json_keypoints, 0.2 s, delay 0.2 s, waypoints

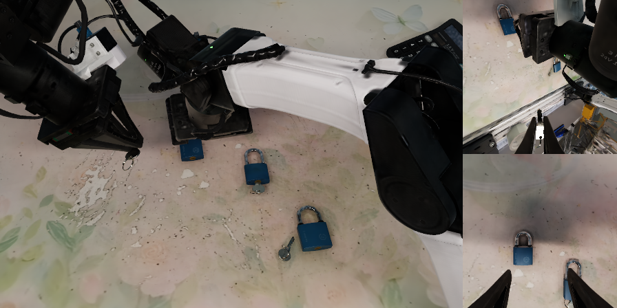R 361 40 77, 40 8 -91, 19 -98 0, 67. L 238 123 213, 0 -59 -81, -4 -81 59, 9. Camera -117 -12 716, 56 2 -83, 2 -100 -1
{"right": {"points": [313.2, 30.8, 186.8, 353.1, 83.0, 77.2, 369.9, -2.9, 77.4]}, "left": {"points": [237.9, 193.0, 309.9, 237.7, 110.8, 221.2, 239.0, 134.6, 204.1]}}

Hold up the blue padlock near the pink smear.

{"right": {"points": [312.9, 61.6, 142.3, 353.3, 112.0, 32.0, 368.7, 25.1, 33.2]}, "left": {"points": [202.0, 196.5, 344.5, 202.4, 92.0, 284.5, 203.2, 105.0, 266.0]}}
